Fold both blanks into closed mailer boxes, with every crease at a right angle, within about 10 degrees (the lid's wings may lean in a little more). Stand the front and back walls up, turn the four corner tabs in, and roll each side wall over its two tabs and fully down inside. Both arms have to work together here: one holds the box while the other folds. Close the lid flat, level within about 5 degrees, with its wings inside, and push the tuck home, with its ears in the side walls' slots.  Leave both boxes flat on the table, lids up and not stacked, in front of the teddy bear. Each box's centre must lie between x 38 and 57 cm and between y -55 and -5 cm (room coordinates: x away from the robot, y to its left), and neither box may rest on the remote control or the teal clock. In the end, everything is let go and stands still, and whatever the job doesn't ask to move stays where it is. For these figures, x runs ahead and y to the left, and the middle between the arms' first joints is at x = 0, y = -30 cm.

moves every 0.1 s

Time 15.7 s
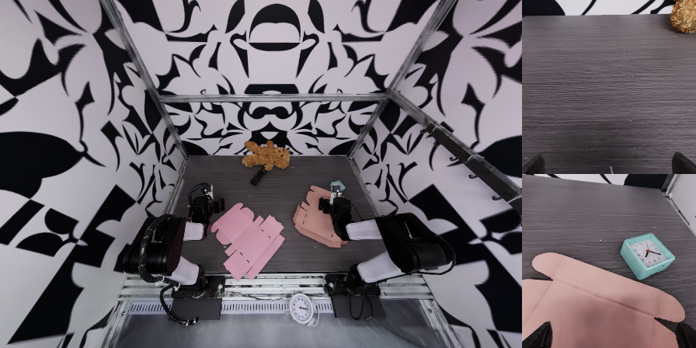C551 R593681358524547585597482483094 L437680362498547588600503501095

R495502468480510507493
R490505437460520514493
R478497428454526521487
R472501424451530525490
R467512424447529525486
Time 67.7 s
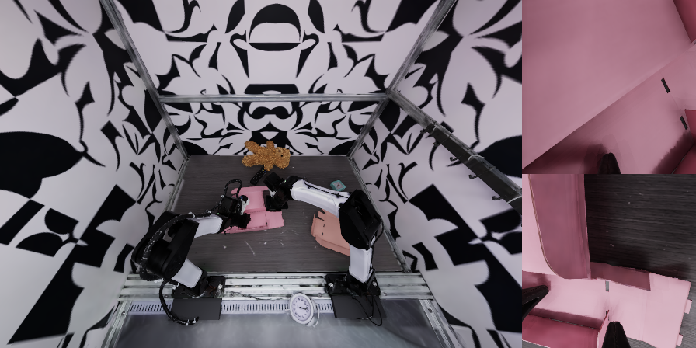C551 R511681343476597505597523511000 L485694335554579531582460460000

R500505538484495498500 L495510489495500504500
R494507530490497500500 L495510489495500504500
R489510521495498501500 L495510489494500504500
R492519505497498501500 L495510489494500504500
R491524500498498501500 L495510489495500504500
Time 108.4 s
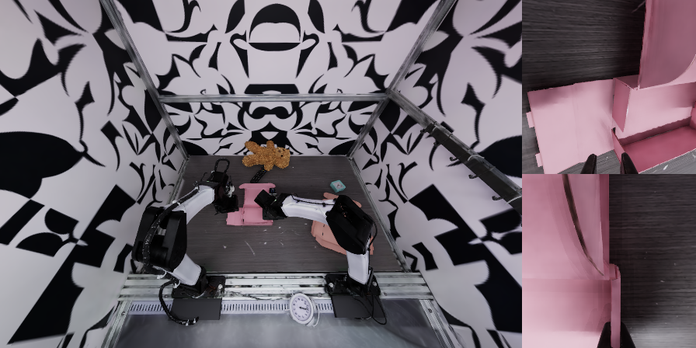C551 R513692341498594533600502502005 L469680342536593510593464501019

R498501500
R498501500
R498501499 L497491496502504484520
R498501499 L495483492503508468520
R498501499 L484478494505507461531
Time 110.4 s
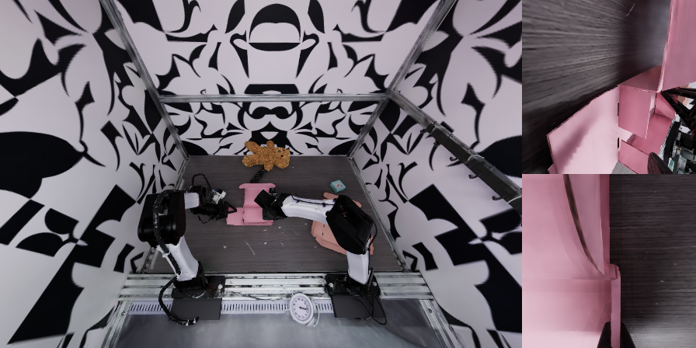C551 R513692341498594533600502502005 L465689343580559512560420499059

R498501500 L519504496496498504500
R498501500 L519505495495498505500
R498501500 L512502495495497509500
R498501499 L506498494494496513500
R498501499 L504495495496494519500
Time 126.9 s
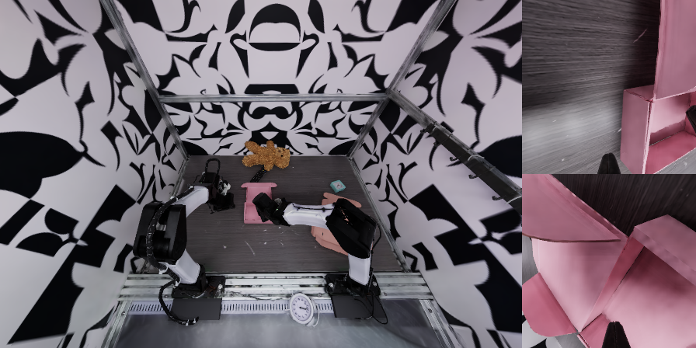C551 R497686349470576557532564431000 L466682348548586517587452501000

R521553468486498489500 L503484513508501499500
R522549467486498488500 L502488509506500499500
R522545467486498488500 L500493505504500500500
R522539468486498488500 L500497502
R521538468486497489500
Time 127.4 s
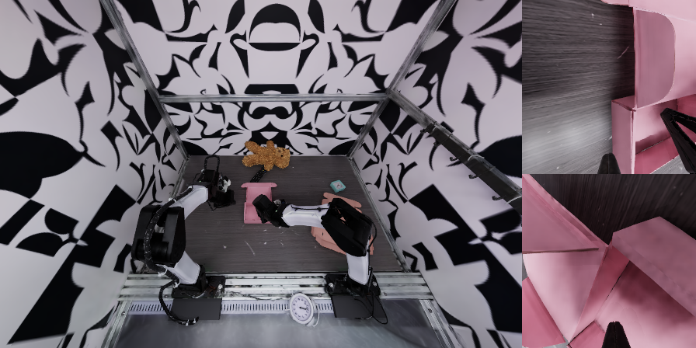C551 R497689349470577557532564430000 L467678351549584522587451497000

R522538467486497488500
R522538467486497488500
R521535470487498489500
R517527475490499490500
R516522480491499491500
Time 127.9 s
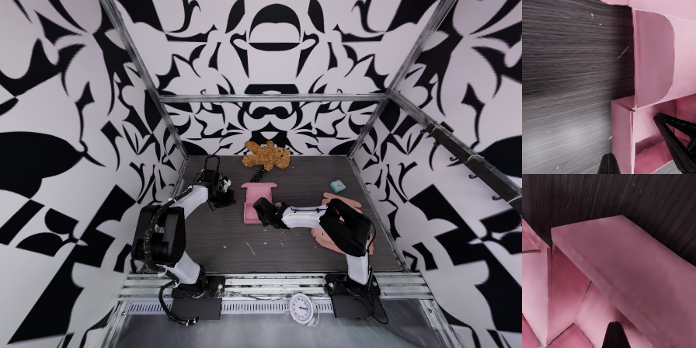C551 R498693345471580553535560428000 L467678351549584522587451497000

R517521482492499491500
R517521483492499491500
R516521482492499491500
R516521482492499491500
R516521483492499491500 L499501500
R516521483492499491500 L499501500
R516521483492499491500 L499502500
R516521482492499491500
R516520483492499491500
R516521483492499491500
R516521483492499491500
R516520483492499491500 L504501529506498482500
R516521483492499491500 L509500558513497463500
R516521482492499491500 L504511575513495455500
R516520483492499491500 L496519580512493454500
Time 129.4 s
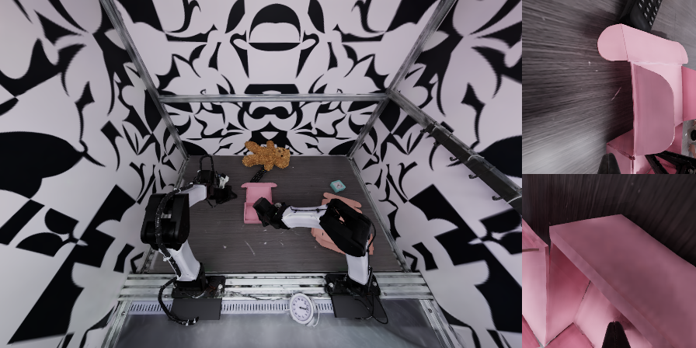C551 R498694345471580553535560428000 L467684366566568531571430500000

R516520483492499491500 L515515556511493464500
R516521483492499491500 L535508533510493473500
R516521483492499491500 L544501511508494483500
R517521483492499491500 L546504498505495489500
R516520483492499491500 L539510492500497494500
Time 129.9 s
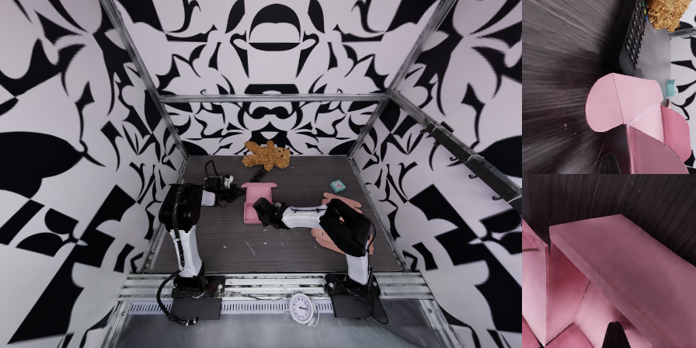C551 R498694345471580553535560428000 L477689374577547542553415499000

R516521483492499491500 L532515492497498497500
R516520483492500492500 L520507494495500497500
R517521483492500491500 L510498494495501497500
R517520483492499492500 L504485493496500496500
R517520483492499492500 L503473491497500495500
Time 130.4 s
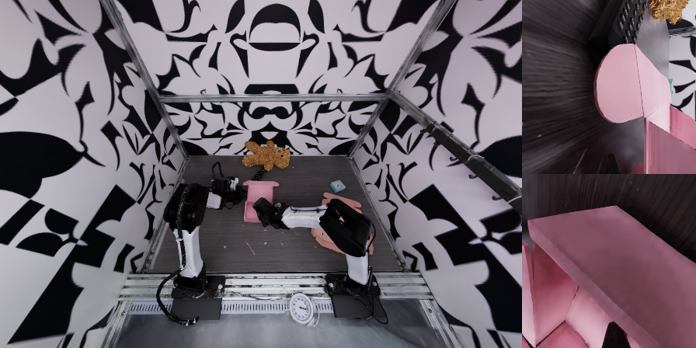C551 R498694345471580553535560428000 L485690372578547541550414503000

R517520483492499492500 L503467478495504494500
R516520483492499492500 L504469464493509494500
R516521483492499492500 L504476449485521496500
R516521483491499492500 L503483438477531497500
R516521483491499492500 L503484443476534503500
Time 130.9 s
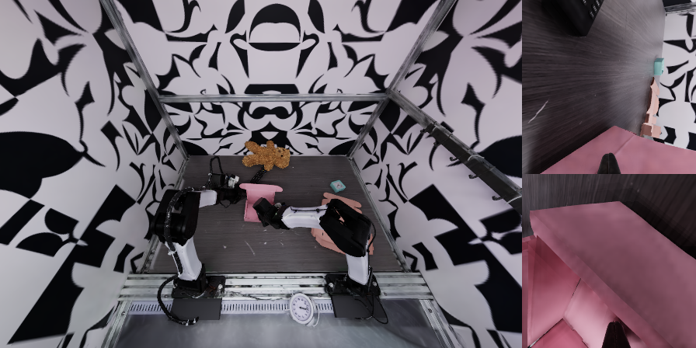C551 R498694345471580553535560428000 L486679365582550529551414504000

R516521483492499492500 L503481449478534507500
R517521483492499491500 L505486461484526508500
R517521484492500491500 L508493471488519507500
R518520486492500491500 L506507472488511504500
R518520486493500491500 L504513477489506503500
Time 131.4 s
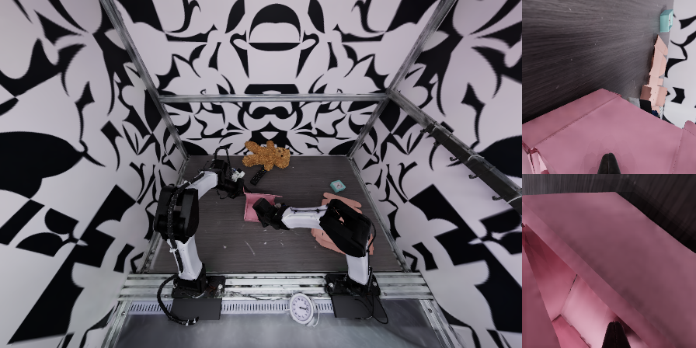C551 R498694344470580552535560428000 L487668358581559502559420495000

R518520486493500491500 L501514484490503501500
R518520486492500491500 L501512488492502500500
R518520486492500491500 L501511490492502500500
R518520486493500491500 L501511491493502500500
R518520487493500491500 L502510492494502500500
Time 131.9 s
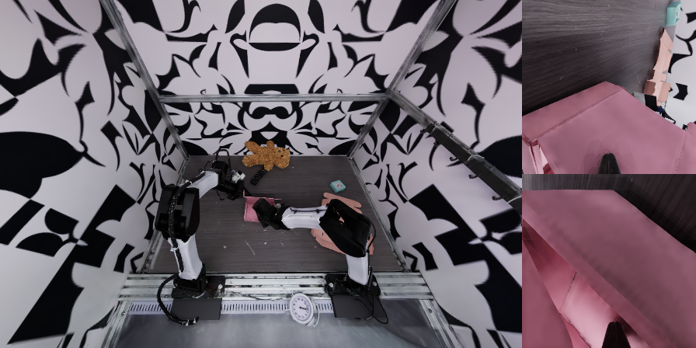C551 R498694344470580552535560428000 L487670356580560499560420497000

R518520488493500491500 L502506493495501499500
R519519489493501492500 L502503494496501499500
R518518489493500492500 L502500496
R517518491494501492500 L502499497
R518517492495501492500 L502498499
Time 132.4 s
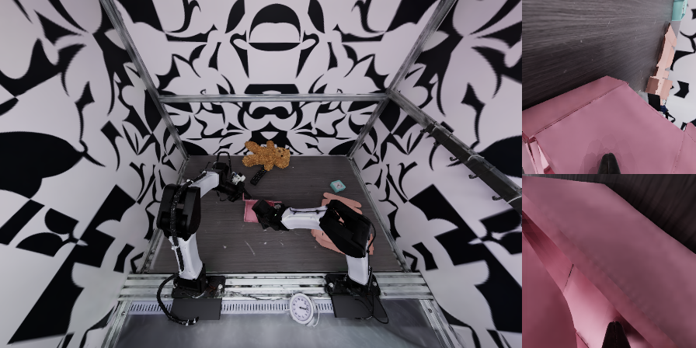C551 R497695342470582550537558427000 L487672355579561496561421500000

R518516493495501492500 L501498500
R518516494495501492500 L501498501
R517516494495501493500 L500498503
R517516494495501493500 L500498503
R517515494496501493500 L500498503
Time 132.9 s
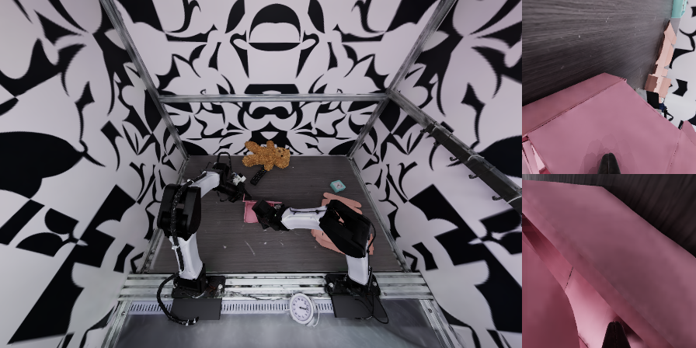C551 R497695342471582550537558427000 L488672354580560494560420501000

R517515494496501493500 L500498503
R517515494496501493500 L499499503
R517515494496501493500 L499499503
R517515494496501493500 L499499503
R517515494495501493500 L499499503
R517515494495501493500 L499499503
R517515494496501493500 L499500502
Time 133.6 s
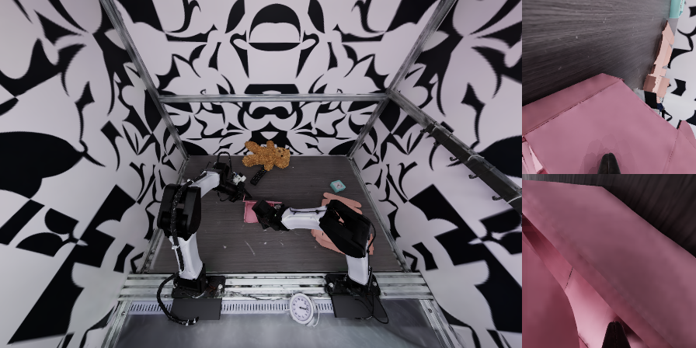C551 R497695342471582550537558427000 L488671354580559494560420501000

R517515494496501493500
R517515494495501493500
R516504490496483492500
R515493487497465492500
R520483485500472495500
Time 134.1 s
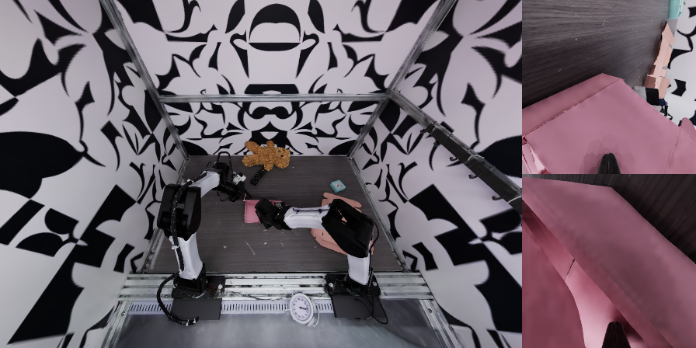C551 R500695341466583544548556432000 L488671354580559495559420500000

R522473486503486499500
R513460485510499507500
R504448489517506514500
R494443486525508519500
R486441485530510522500
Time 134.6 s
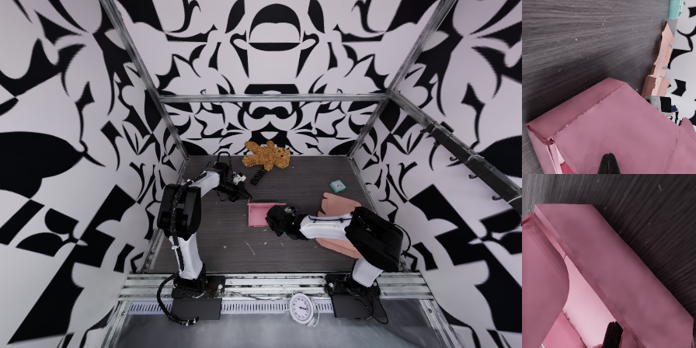C551 R510691330465579549550561438000 L488671354580559495559420500000

R479449489534500514500
R476456497537490504500
R473458503538487501500
R471458504538486501500
R468477507532491507500 L502504498494508511500
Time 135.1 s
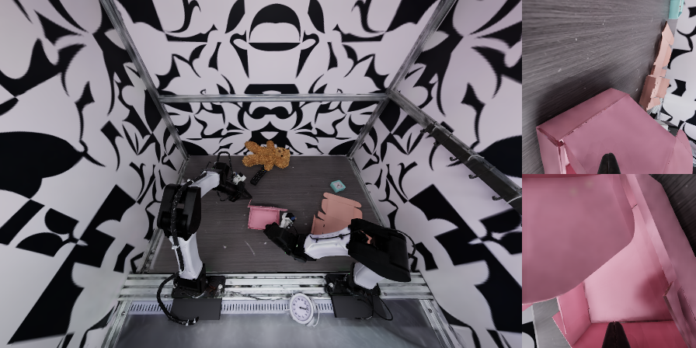C551 R506687324458561567559575470000 L488671355580560494560420500000

R466493511526496513500 L505508497488517521500
R474497514518498512500 L504509496489516520500
R483493514513499509500 L499511484490512514500
R489486515510499507500 L491510474489506509500
R493490516508500505500 L491506482492503506500
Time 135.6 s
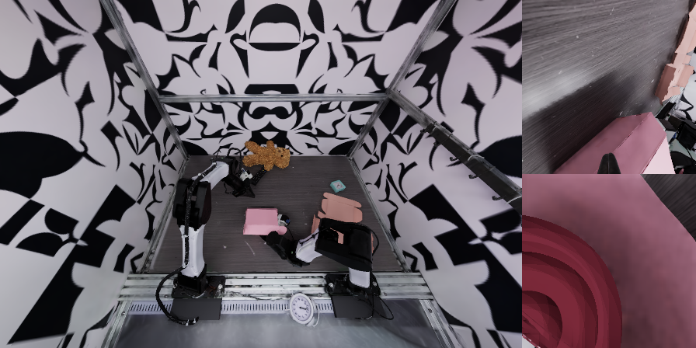C551 R500692326453548574556581484000 L491672356569570480570429495000

R495490513506500504500 L491508483490505511500
R495489509505499503500 L491510480487508517500
R495489506504499502500 L495512484490507516500
R495490505503499502500 L499513486494504513500
R495490505503499503500 L501513489500500511500
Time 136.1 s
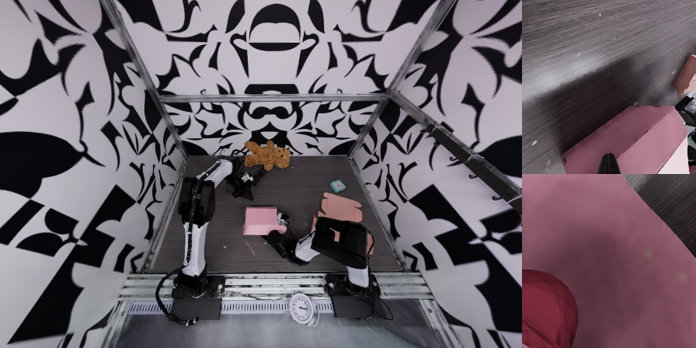C551 R500692328452545576555582486000 L490675353557577471579439495000

R495489505503500503500 L501514495505496510500
R509497481497502498500 L499513495511492508500
R523504457492504493500 L498504498518489504500
R534500450489503490500 L497495500520489501500
R535491455489502490500 L498493505520491498500
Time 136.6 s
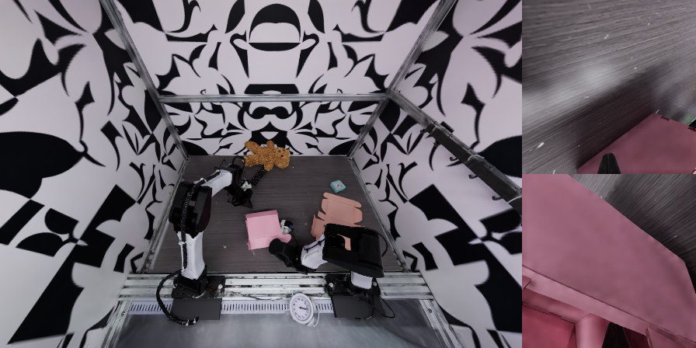C551 R506693317455554571562576482000 L488682346553583482584446497000

R531485464489498491500 L498497508518492497500
R526482465489494491500 L498503506515492497500
R524482470489476490500 L497503506514492497500
R524482478487460488500 L497501509514492496500
R533481493487456489500 L497498510514492496500
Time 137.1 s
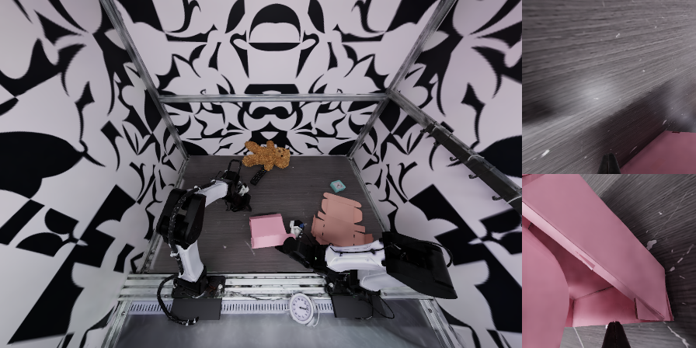C551 R517686309452566558571568482000 L487685344556583494583444496000

R534478498487456491500 L497499509514492496500
R511477519488468492500 L496503506510494498500
R486474544489480492500 L496507504506496499500
R473475537494487496500 L497503506505497499500
R479480516498491500500 L497500506504498500500
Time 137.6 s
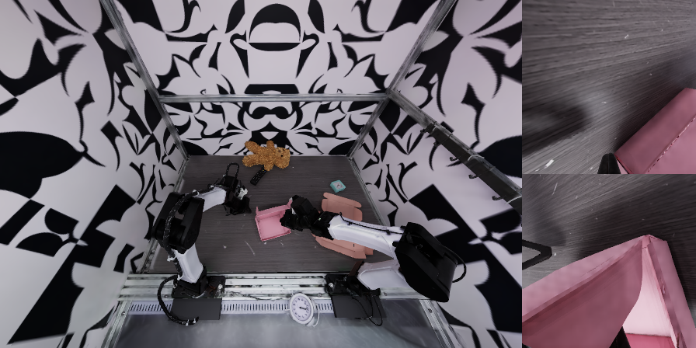C551 R523679327448578535582557492000 L487688343558582502582442496000

R494490493498493501500 L497499505503498500500
R497493490498495501500 L497499504502498500500
R495490495500497503500 L497499504502498500500
R493488497501497503500 L497499504502498500500
R494487500502499503500 L497499503
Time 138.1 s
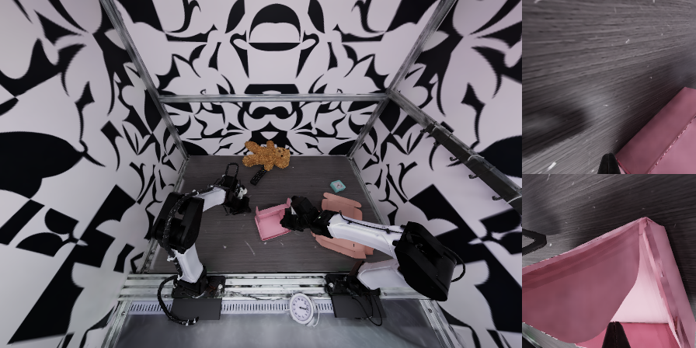C551 R523679325448580529583556494000 L486689344558581504581442496000

R495488501502499503500 L498499502
R495489502502499503500
R495492502 L500498500
R496495502 L500498500
R498498501 L500498500
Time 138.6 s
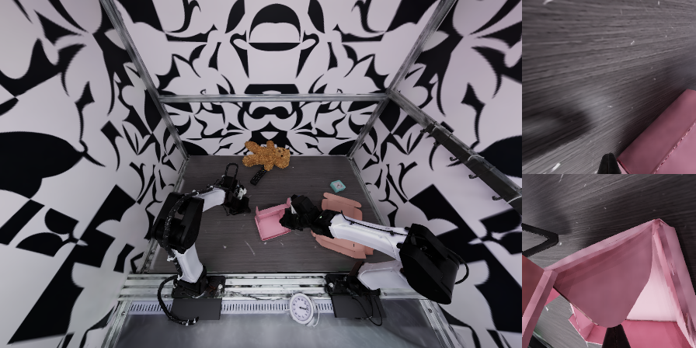C551 R522676325446579530582558496000 L486689344558582504582442497000

L501497501
L501497501
L500498500
hold
hold
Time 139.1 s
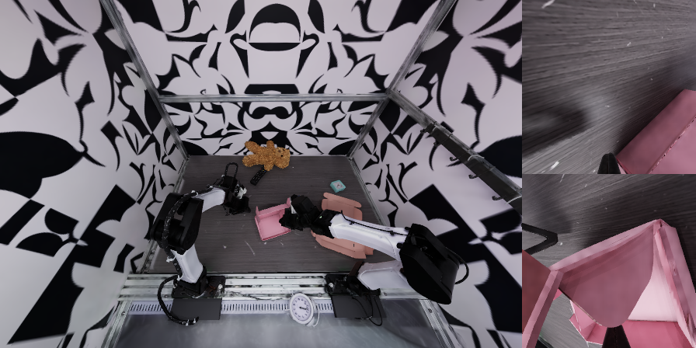C551 R522676325446579530582558496000 L486688345558581505582442497000

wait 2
R509501490500501499500
R518502479499502499500
R526503469498507500514 L513499504490483496500
R530507465496512500510 L527498507479466492500
R519511472489531505514 L537500508483472493500
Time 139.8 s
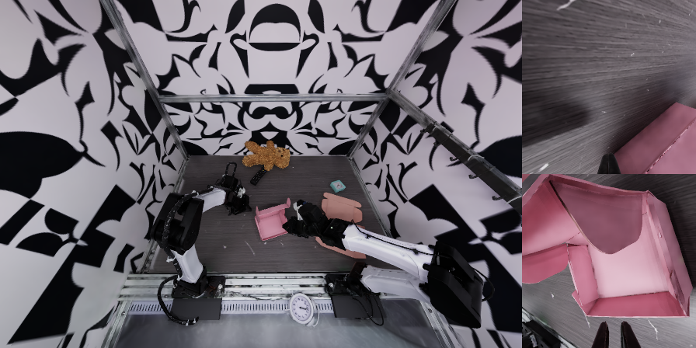C551 R526673316443576533578562493012 L489688346559580508579440515000

R507513481483547511506 L542504506491485496500
R495512487481554516511 L542507507496494499500
R489508493484556520508 L541510510498496500500
R482517499494544518505 L541510509
R477531502501532514500 L541510504501498500500
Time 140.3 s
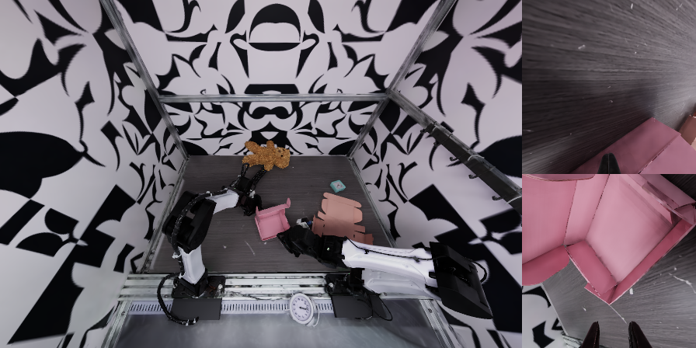C551 R518676306448573545554569451023 L504689345560580507577440524000

R491540506503519504500 L530508496501500500500
R503537509502511498500 L520507492500501500500
R507517512502507499500 L510507496
R507509511502506500500 L505508498
R509507509502505499500 L503508498
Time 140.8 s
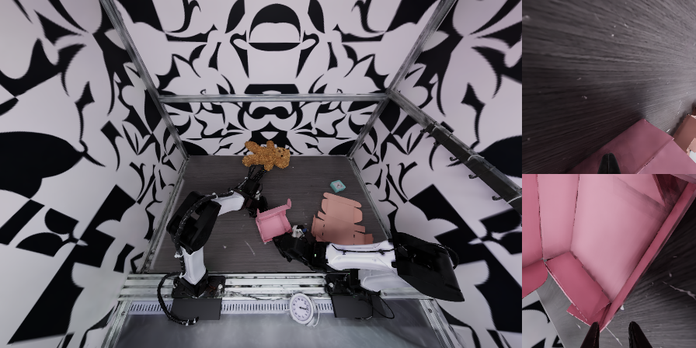C551 R515685306451572548550569447023 L509689344560580508576440523000

R511509507501505498500 L503508497
R512511506501505497500 L503508497
R513512505501505496500 L503507497
R511510504501504496500 L502507498
R507506503501503498500 L501506498
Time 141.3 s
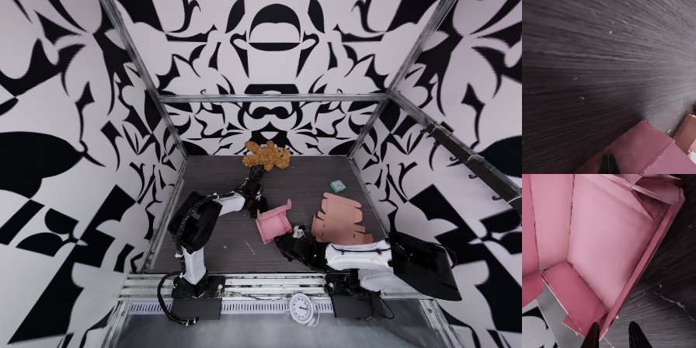C551 R517687307453573550549569447023 L510690343560579508577440523000

R503502503 L500505499
R502501501 L500502499
hold
hold
hold
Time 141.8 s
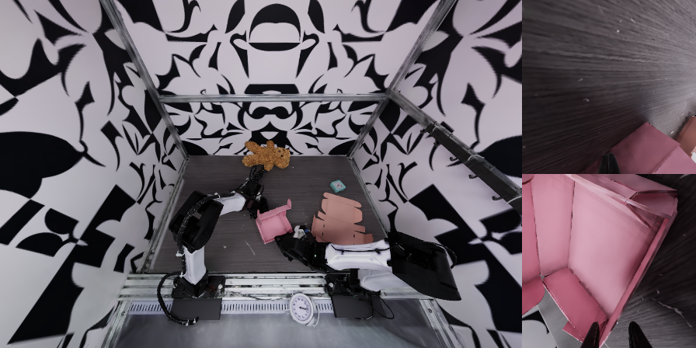C551 R518687307454572552548569446023 L510691343560580507577440524000

R503500500499495499500 L505501489500497500500
R506500501499491499500 L510502479500495500500
R503498507499492500500 L510500481500495500500
R495494511500493501500 L508489495502496498500
R500500500500500500500 L500500500500500500500
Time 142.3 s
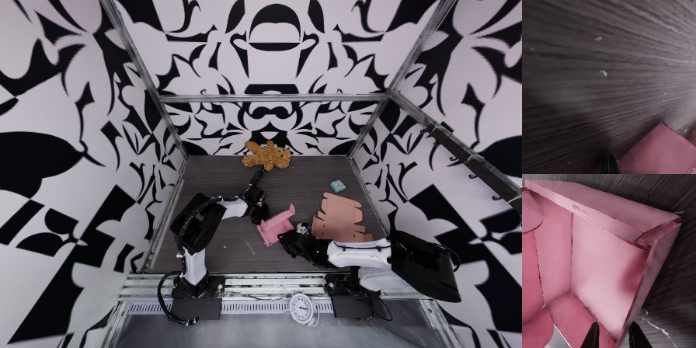C551 R521689310456574550551567446024 L512695337558581506578443526000

R500500500 L500500500
hold
hold
hold
R506500494499499498500 L494495499499502501500
R513501490498500495500 L489491497497503502500
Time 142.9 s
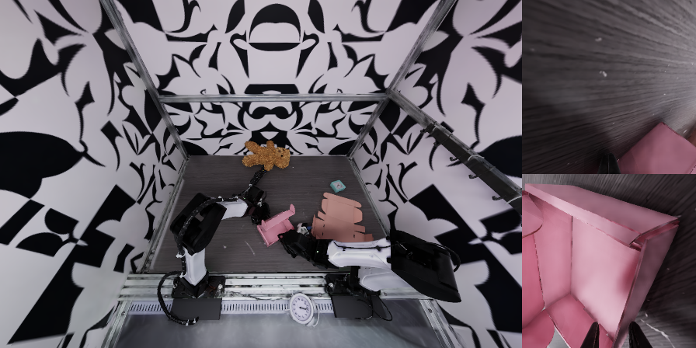C551 R522689310457575551551567446024 L512695337558581506578443526000

R522494481497498494500 L483480500496503502500
R527486473496496493500 L477469503496502502500
R528483473493489492500 L471459504498501500514
R528486477489483489500 L471450504500502497508
R530491480487478486500 L469449501502502498507
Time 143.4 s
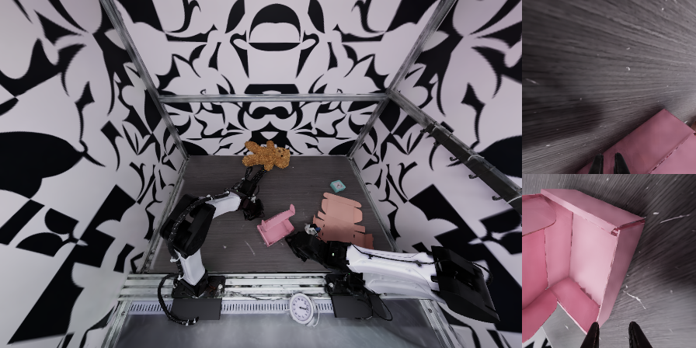C551 R529682305455576547555564447024 L503689338554584502580447528010

R529488482487475485500 L467453499502502499500
R533479493491472483500 L464457479505506508509
R540474502494470479500 L462458461509510515507
R547471511496471477500 L461457446512513520510
R548470511497470476500 L459462437511514524507
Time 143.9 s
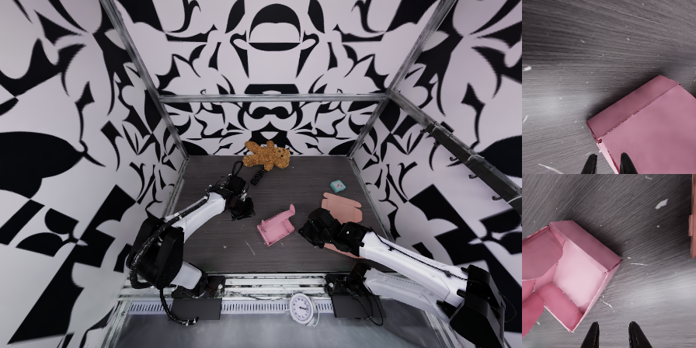C551 R546672312467588533578545458024 L489671330545589509587454515021

R546470514498469477496 L459467437512516525511
R544471516498469478500 L458471440513517526507
R540478522501467481500 L474481450516530526507
R536485527504464483500 L491490459517543526500
R534492528505463484500 L502499467517551528500
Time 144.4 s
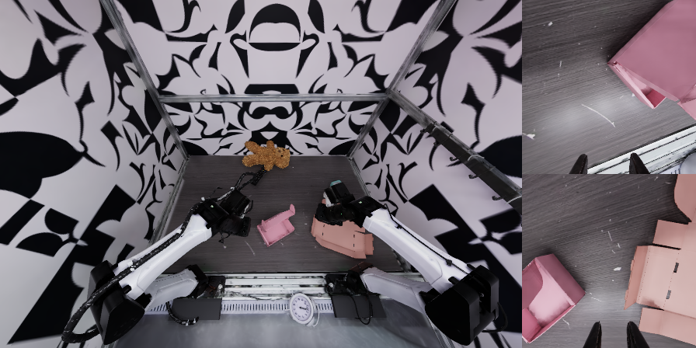C551 R564664326483594529596523483021 L484661309526595515593479471032

R533494530505463485500 L505499472517554528500
R533491532506463486500 L507495475519554527505
R533490534507464486500 L509491477520554526505
R532490534506470488500 L511489477520555524505
R531491535505475490500 L512490477519556524500
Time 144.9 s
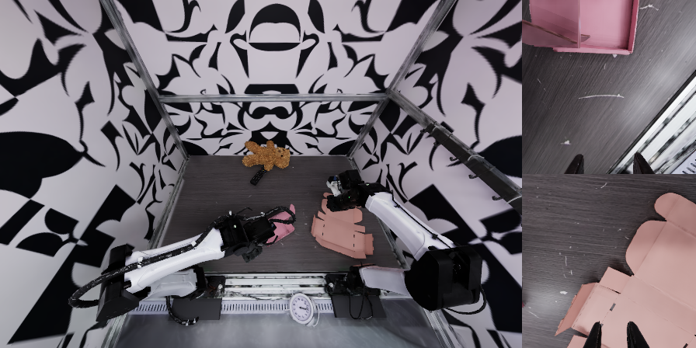C551 R581664339492595529599503516021 L490662294509597521547514413038

R519491525504483495500 L519493487515554525500
R507491514503488498500 L526497497511551527500
R497491504502491500500 L531499506509548528500
R494491502501494502500 L532500508508548529500
R494491502501496502500 L531498506508549529500
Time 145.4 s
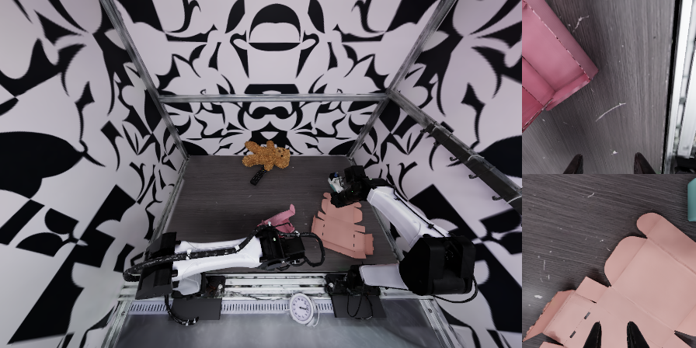C551 R586664344494595531597498526021 L504665291493596529478527406039

R494491502501497503500 L531497505508550529500
R494493500500497503500 L532498505507549529500
R495497498499498502500 L533499504507548529500
R496499497 L535504522504539524500
R498500497 L535509539501530520500
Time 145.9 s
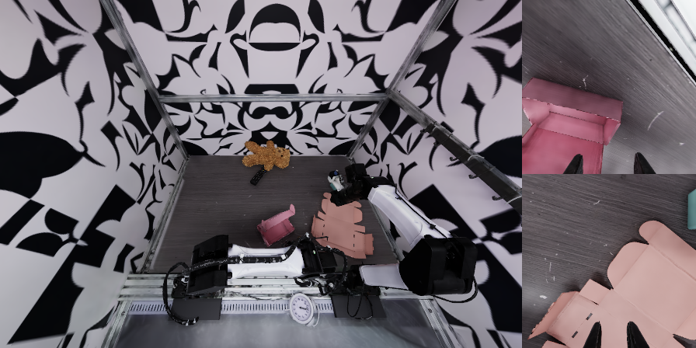C551 R585662344492595531596499528021 L522670291485591539424515437039

R499500498 L533511553499522519500
L529511562498519519500
L533513561499515516505
L537514558500513512505
L522507538500509509500
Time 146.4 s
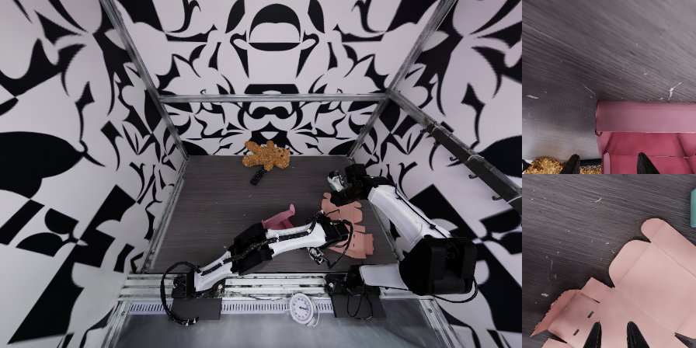C551 R585662344491595531596499529021 L542679314482590541413504451043

L503500519500506508500
L487492505500503508500
L488488503501501506500
L492488503501500504500
L493488504502500503500
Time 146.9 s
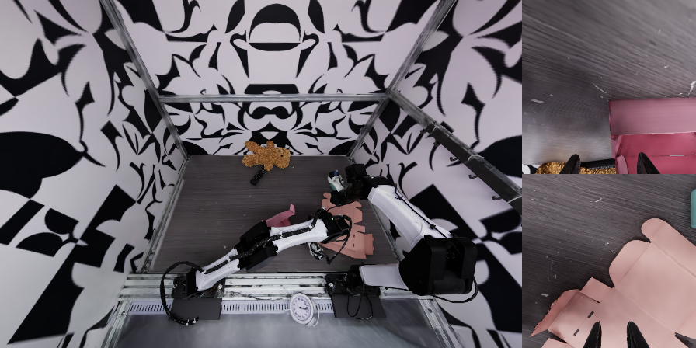C551 R584662344491595531596499529021 L542679317479589540411500454044

L494492503
L494497502
L496498501
hold
hold
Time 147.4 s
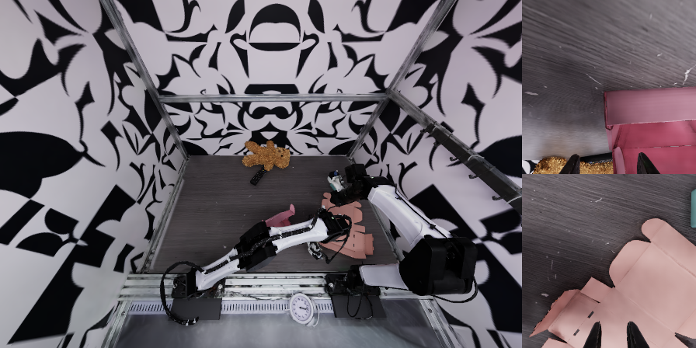C551 R584662344491595531596499529021 L540678317476588541411498454044

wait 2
L496508512499498496500
L492517524498496492500
L489522527498496492500
L493517528498497491500
L501511520499499490500
